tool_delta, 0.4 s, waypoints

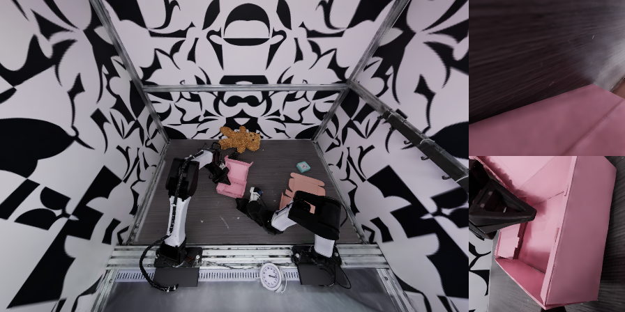R 22 768 302, -58 45 68, 57 82 -7, 0. L -28 770 406, 62 73 -30, 79 -60 16, 0. Camera 802, 0 78 62, 100 0 0

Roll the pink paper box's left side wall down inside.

R500500500500501501500 L504508496497503504500
